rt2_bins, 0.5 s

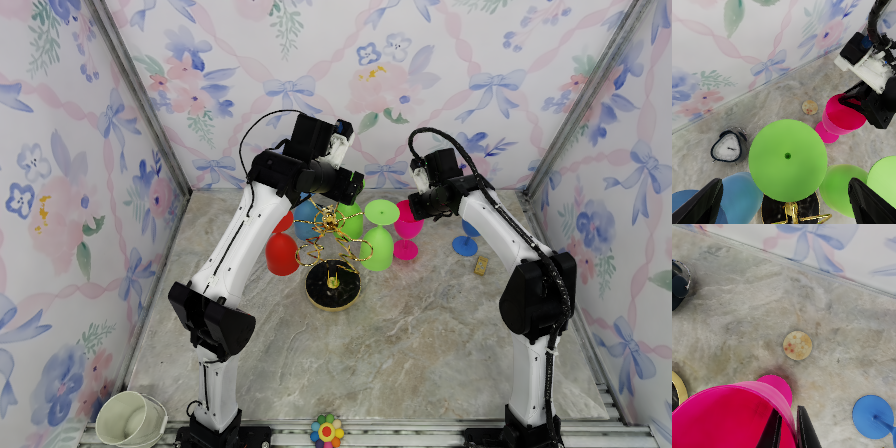R 525 -148 177, 54 16 -83, 32 -95 2, 12. L 461 59 344, 62 -40 -67, -54 -84 1, 92. Camera -110 62 902, 62 1 -78, 1 -100 -1

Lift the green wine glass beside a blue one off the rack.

0 128 128 128 128 128 128 255 128 128 128 128 128 128 1
